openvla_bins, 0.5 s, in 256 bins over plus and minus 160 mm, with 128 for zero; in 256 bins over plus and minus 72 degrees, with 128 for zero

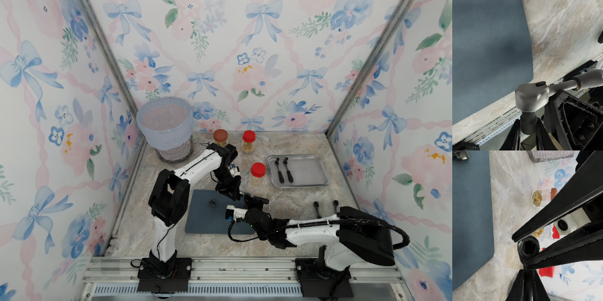R 89 204 836, -26 -47 84, 5 -88 -48, 10. L 43 200 824, 43 82 38, 85 -23 -47, 15. Camera 901, 1 -63 -78

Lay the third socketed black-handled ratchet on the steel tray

129 127 128 128 128 128 0 131 124 132 131 130 127 0
